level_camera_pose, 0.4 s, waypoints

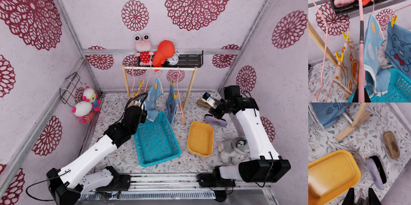R 343 617 454, -13 86 49, 70 -27 66, 20. L -82 566 442, 13 34 93, 95 22 -22, 3. Camera 896, 0 76 64, 100 0 0
R586654363487586549570473566020 L480641361513534593595522478003

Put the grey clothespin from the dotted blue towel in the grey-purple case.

R601671382506597525547475584015 L480643371519529594595519475000
